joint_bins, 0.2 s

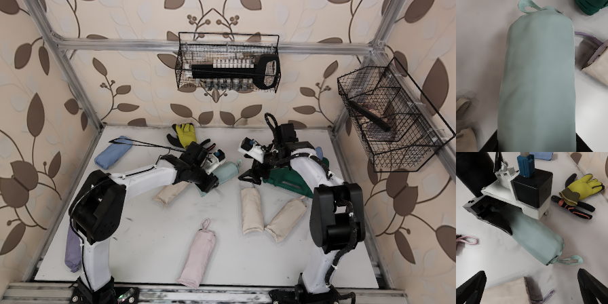R joints 8 104 80 -39 -47 -54, 395 -121 161, 20 77 -60, 97 -25 0, 95. L joints -36 114 82 -27 6 11, 391 0 76, 36 -41 -84, -74 -67 1, 50. Camera -142 -67 885, 64 1 -77, 2 -100 0

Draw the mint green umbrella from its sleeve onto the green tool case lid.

134 132 135 122 126 123 249 144 124 129 112 153 166 113
